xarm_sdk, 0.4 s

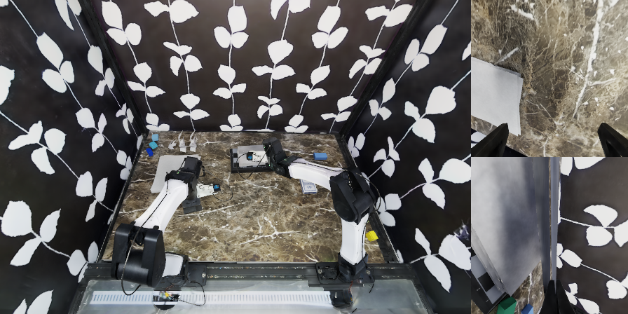R 502 -74 126, 84 -4 -54, 54 4 84, 1. L 269 274 103, 26 8 -96, -94 -21 -28, 92. Camera -134 115 885, 62 -2 -79, -2 -100 2
right.set_servo_cartesian([502.2, -74.2, 125.9, 122.7, 3.3, 89.6])
right.set_gripper_position(10)
left.set_servo_cartesian([268.8, 274.3, 103.2, -163.9, 1.2, -77.0])
left.set_gripper_position(844)

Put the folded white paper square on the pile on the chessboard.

right.set_servo_cartesian([501.2, -73.9, 123.5, 123.0, 2.9, 89.6])
right.set_gripper_position(0)
left.set_servo_cartesian([269.1, 274.4, 103.1, -163.9, 1.2, -77.0])
left.set_gripper_position(850)
